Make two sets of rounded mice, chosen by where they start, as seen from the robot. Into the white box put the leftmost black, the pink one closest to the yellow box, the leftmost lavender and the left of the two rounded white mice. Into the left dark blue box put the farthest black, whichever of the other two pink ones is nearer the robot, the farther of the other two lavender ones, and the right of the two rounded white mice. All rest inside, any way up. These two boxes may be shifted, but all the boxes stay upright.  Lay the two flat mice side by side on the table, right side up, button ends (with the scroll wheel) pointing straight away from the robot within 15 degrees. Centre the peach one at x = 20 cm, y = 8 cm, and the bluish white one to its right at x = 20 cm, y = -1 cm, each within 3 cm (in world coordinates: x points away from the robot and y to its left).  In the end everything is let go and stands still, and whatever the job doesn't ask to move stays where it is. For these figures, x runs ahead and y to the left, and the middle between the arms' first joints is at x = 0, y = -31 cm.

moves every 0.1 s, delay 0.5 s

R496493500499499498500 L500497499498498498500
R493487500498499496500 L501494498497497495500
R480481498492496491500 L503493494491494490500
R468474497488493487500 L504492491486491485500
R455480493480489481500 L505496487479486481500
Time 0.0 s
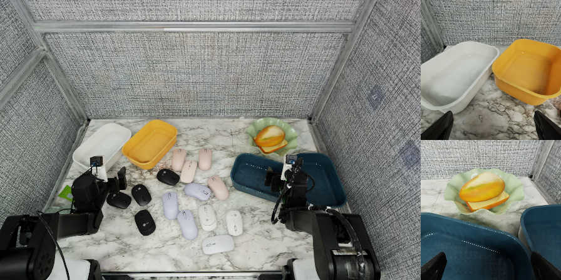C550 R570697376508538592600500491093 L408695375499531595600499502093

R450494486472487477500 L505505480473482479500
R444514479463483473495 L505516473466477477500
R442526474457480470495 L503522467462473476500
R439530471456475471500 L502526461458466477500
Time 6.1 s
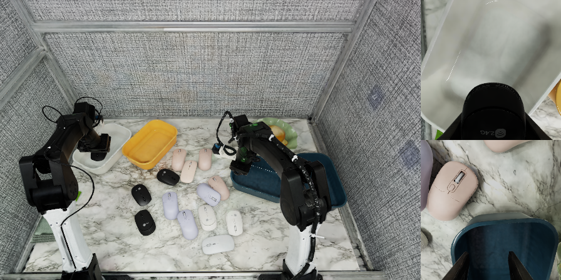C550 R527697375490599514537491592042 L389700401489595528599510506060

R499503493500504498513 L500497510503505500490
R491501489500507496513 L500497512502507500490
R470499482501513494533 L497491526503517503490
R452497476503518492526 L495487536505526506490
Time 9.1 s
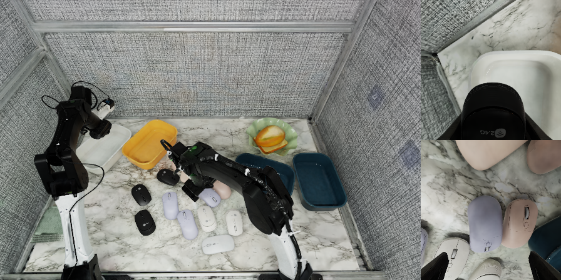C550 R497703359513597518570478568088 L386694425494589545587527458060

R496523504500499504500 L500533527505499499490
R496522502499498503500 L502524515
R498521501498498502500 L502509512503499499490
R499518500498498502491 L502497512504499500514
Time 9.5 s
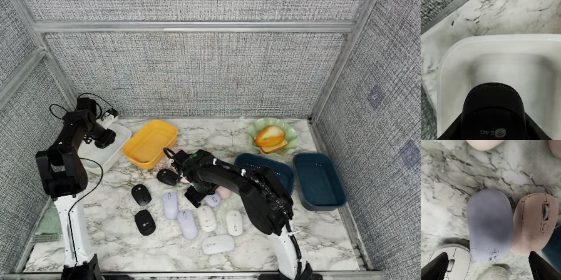C550 R499710356516598515571478567088 L387707423497591541589522459060

R500515500498499502491 L502497509504499500509
R499516499498499502486 L502502506502499499506
R499518499498499502491 L502506502
R500518499498499501466 L503494497
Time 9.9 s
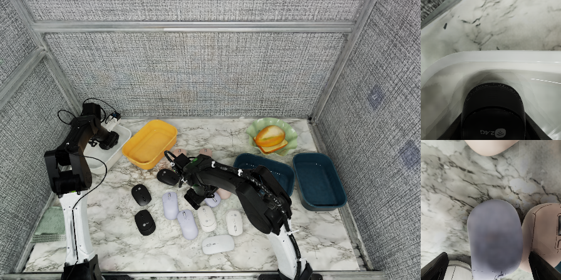C550 R498717357513598517572479567088 L386718429497590544589522460060

R501518498498499500470 L502481492501499500500
R502513497498499500484 L505464480500499500500
R503507498498499500484 L508446469499499500500
R499496499498499499484 L520428468500496500500
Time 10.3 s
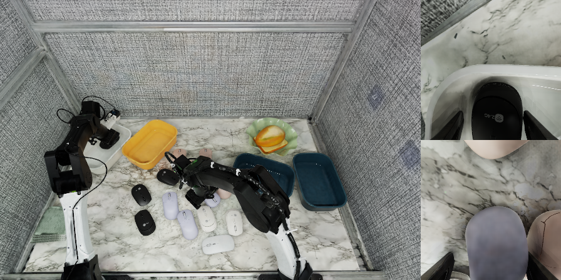C550 R497719357512598517572479567073 L386715432497588547589524461068

R495486501497499499490 L531421470501493500500
R499458503499498501490 L553441470498490498509
R505432502501496503490 L571466468494487496509
R528425504501492502490 L578489465490484494510
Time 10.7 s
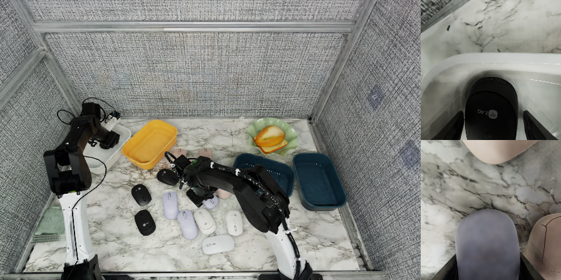C550 R497719358511598518572480567058 L386717429497589545590522462068

R546420508501489502490 L577497464489482494505
R565437518502485502490 L572496466491479495500
R574457525503481501490 L568491469493478496500
R576480528502476500490 L567493470493477497500
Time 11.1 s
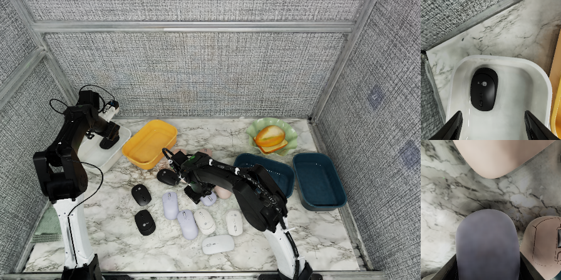C550 R495715360512598517571480567058 L397695422496588547592522467074

R574494530501473498490 L567496472493477497500
R563503534502472499490 L567503473492477497500
R555507535504473500490 L565513470490477498500
R536508527505476502490 L555523470489479499500
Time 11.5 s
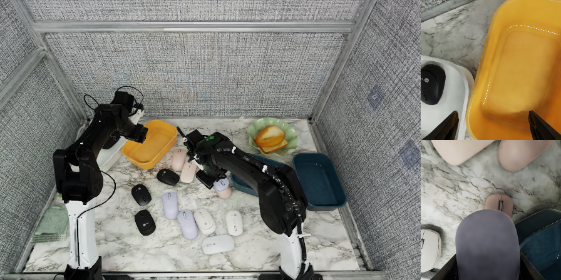C550 R509694365509597520568479571058 L425696414498593537596512475080

R519510520505480503490 L546527473490481499500
R503506512504485503490 L524527480492485501500
R493502507503489503490 L508527488494489503500
R491500504503493504490 L495518494496492504500
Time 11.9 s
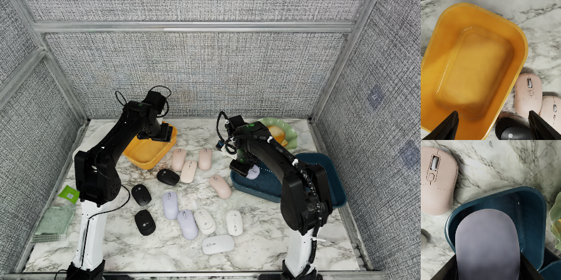C550 R537694375510598519555478581058 L452693409499594535600504491080

R493501502502495504490 L491510496497494504500
R493501501501496503490 L491507496498496504500
R494501500501496503490 L491505497499498504500
R495500500501497503490 L491504497499498504500
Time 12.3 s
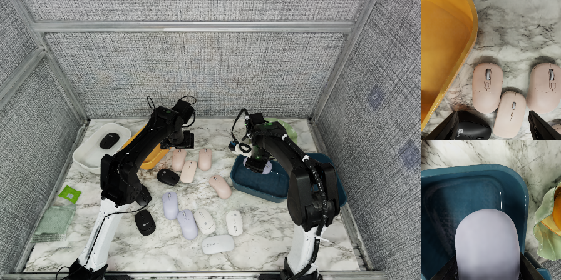C550 R547696381508597522545477586058 L470699403500596528600500502080

R496500500 L491504496499499505500
R498497500 L492500497499499504500
R499496501 L493499498499499503500
R500496500 L495499498
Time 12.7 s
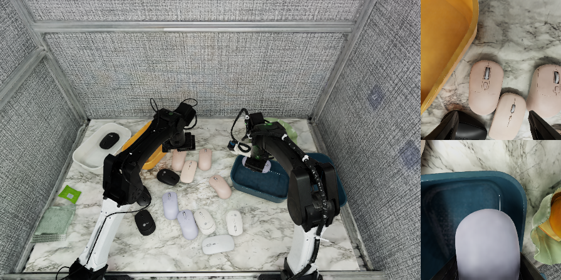C550 R546697382506597524541476588058 L471703402499597526600499508080

R500496500 L497498499
R501496500 L499498500
R501496500 L500498500
R501496500 L500498501
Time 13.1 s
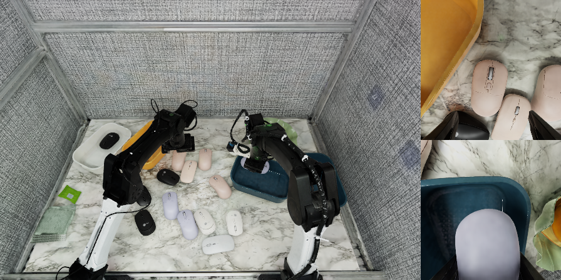C550 R545698382503597524539477589058 L470704402496597525600502509080

R500497499 L500498502
L501498502
L501498501
hold
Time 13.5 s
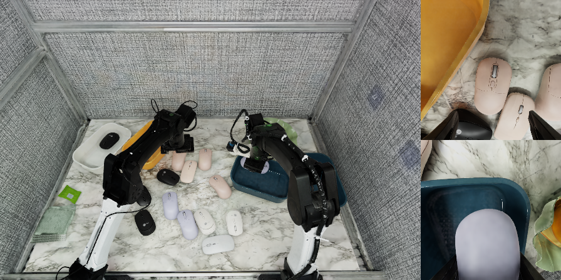C550 R545698382503597524539477589058 L469704401494597524599504509080

L501502499
L501502499
L500502499
L501502499
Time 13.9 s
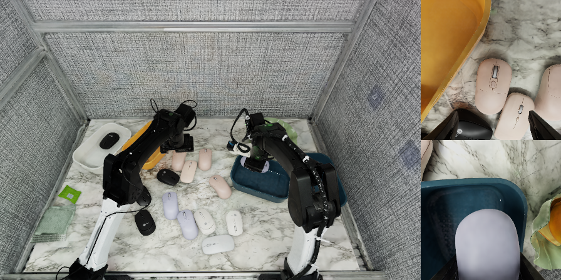C550 R545696382503597525539476589058 L468703401494597524599503510080

L501502499
L500502499
L500502499
L501502499
R501513500497499500490 L500503501501500499500
R501525500495498500490 L500503502502500499500
R500542502494497501490 L498514505503499499500
R498557506494495502490 L498515511505499497500
R498560509495496502490 L498522515505499497500
R499553512497497502490 L499524518505499497500
R498534513 L502520518505500497500
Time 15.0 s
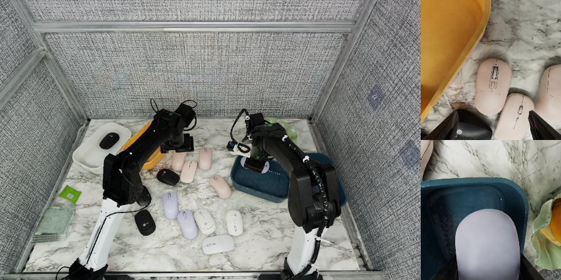C550 R545697381503597524539477589058 L468705401494597523599504510080

R498521513502499502490 L502524513503501498500
R498513509502499502514 L502525508501502499495
R499512506500499502509 L501523505500502500495
R499512502499499501506 L502519506500502500491
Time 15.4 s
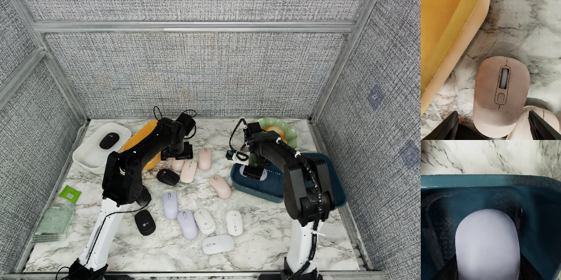C550 R545709380502598518536483591058 L467715400492598520599506510080

R500512501 L501520505500501500494
R500496499 L500519503499501500468
R499480498500499501500 L499519502499501501470
R494459493500500502500 L497515500498501502480
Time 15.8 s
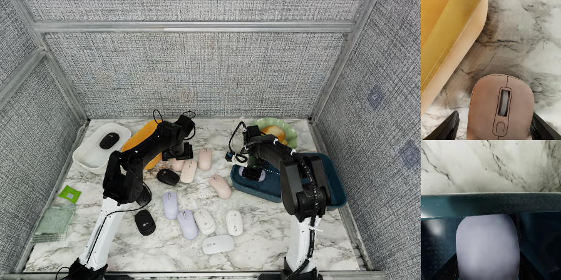C550 R545715383501598520536481591063 L467721404494597524599504511078

R489438490501501503500 L497511500498501502480
R469432491501502505509 L499500501497501502480
R452439488499502507509 L501489502497501502490
R429468484494502508515 L497458500499503500490
